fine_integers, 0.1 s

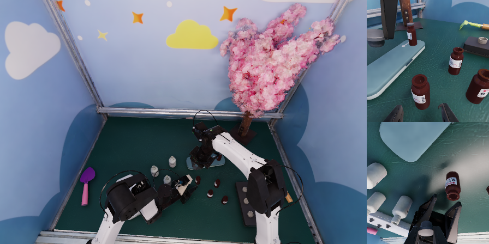R 336 -62 127, -6 30 -95, -62 -76 -20, 17. L 289 -49 44, 57 -79 -21, -81 -58 -2, 45. Camera -56 -1 860, 68 0 -73, -1 -100 0
33604,-6181,12748,-27143,9234,2273,1749,28853,-4871,4380,18486,-9659,15017,4491

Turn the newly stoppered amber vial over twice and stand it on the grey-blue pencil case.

31508,-7895,10968,-28214,9605,3358,0,28816,-4677,4720,18432,-9292,15154,4556
